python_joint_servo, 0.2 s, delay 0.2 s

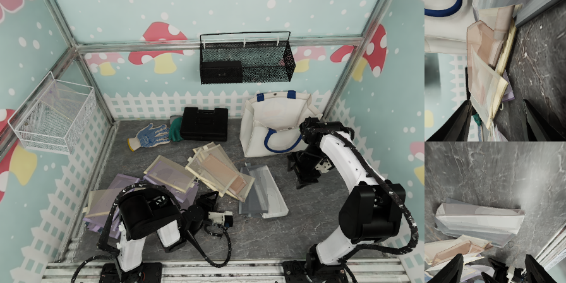R joints 2 93 82 -80 -9 82, 276 -266 165, -3 15 -99, -98 -18 0, 70. L joints -58 112 17 75 -22 75, 255 20 44, 78 -54 -32, -34 6 -94, 53. Camera -150 27 886, 64 0 -77, -1 -100 -1
right.servo_j([0.034, 1.618, 1.438, -1.405, -0.157, 1.424])
right.gripper.move(0.070)
left.servo_j([-1.021, 1.949, 0.302, 1.311, -0.385, 1.305])
left.gripper.move(0.053)

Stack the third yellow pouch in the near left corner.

left.servo_j([-0.991, 2.005, 0.368, 1.301, -0.358, 1.315])
left.gripper.move(0.054)
